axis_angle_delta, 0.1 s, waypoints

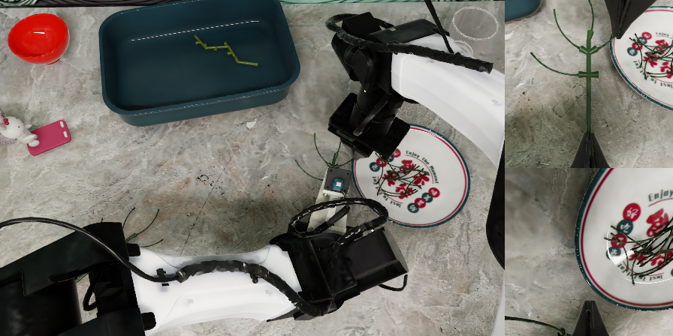R 363 -165 69, 0 0 -100, -60 -80 0, 2. L 250 -104 51, 71 -14 -69, -21 -98 -1, 4. Camera 6 -7 716, 45 2 -89, 1 -100 -1

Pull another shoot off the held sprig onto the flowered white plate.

right position: 0.7 -2.6 0.2; rotation: 0.41 0.80 0.45 0.3; gripper: 0.0
left position: 0.0 0.0 0.0; rotation: 0.19 0.98 0.04 0.5; gripper: 0.0
